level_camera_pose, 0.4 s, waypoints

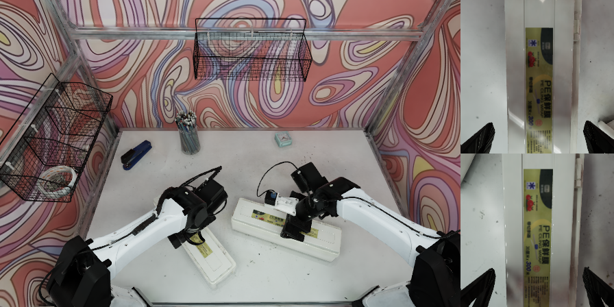R 174 772 367, -35 93 12, 32 -1 95, 94. L -129 767 347, -22 93 29, 77 -1 64, 93. Camera 880, 0 77 64, 100 0 0
R544693342465593512532499595094 L468692337478593529577499564093

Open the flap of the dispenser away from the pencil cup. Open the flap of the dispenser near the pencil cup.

R544693342466593512532499595094 L468693337477593529577500564094
